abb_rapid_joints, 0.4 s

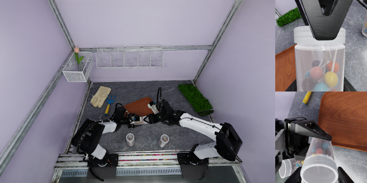R joints 42 81 51 -17 -25 29, 233 1 137, 18 73 -66, 44 -66 -61, 56. L joints -25 88 27 24 48 50, 247 48 82, 17 -90 -40, -95 -4 -32, 55. Camera -130 74 894, 64 -1 -77, -2 -100 0
T_ROB_R: MoveAbsJ [41.9,81.2,50.7,-16.5,-25.2,29.0], vmax, fine, tool0;
T_ROB_R: g_MoveTo 55.6;
T_ROB_L: MoveAbsJ [-24.9,88.0,27.3,23.8,47.7,50.4], vmax, fine, tool0;
T_ROB_L: g_MoveTo 54.7;

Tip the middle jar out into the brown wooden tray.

T_ROB_R: MoveAbsJ [42.2,79.8,51.2,-18.4,-24.0,-29.9], vmax, fine, tool0;
T_ROB_R: g_MoveTo 42.6;
T_ROB_L: MoveAbsJ [-24.8,88.0,27.3,23.7,48.2,49.9], vmax, fine, tool0;
T_ROB_L: g_MoveTo 40.3;
